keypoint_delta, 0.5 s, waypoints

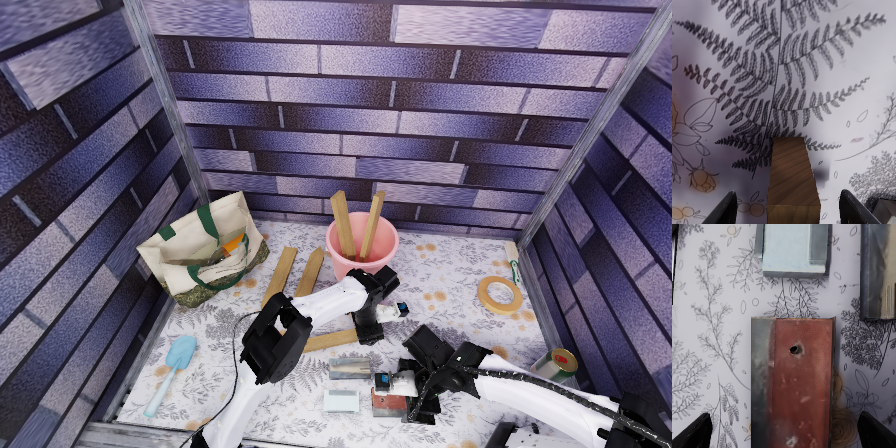R 163 829 240, -39 92 -2, -1 2 100, 87. L 93 857 419, 12 99 3, 22 0 -98, 62. Camera 885, 0 71 70, 100 -1 0

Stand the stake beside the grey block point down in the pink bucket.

R498488502498500499500498508 L498500500503499494502500503
